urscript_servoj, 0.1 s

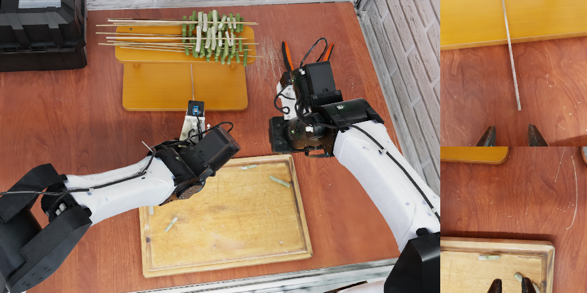R joints 13 89 67 -48 -4 7, 341 -219 127, 31 14 -94, 12 -99 -11, 15. L joints -53 122 81 -17 -30 -39, 361 -47 42, 66 -7 -75, -9 -100 0, 27. Camera -4 -5 872, 40 -11 -91, -5 -99 10
servoj([0.2242, 1.5466, 1.1755, -0.8432, -0.0686, 0.1196]) # right
rq_move(212) # right
servoj([-0.9318, 2.1287, 1.4065, -0.3018, -0.5173, -0.6876]) # left
rq_move(177) # left

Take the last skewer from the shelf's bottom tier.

servoj([0.2392, 1.6393, 1.1226, -0.9476, 0.0061, 0.5431]) # right
rq_move(211) # right
servoj([-0.9446, 2.2487, 1.5763, -0.3909, -0.6251, -0.8000]) # left
rq_move(175) # left
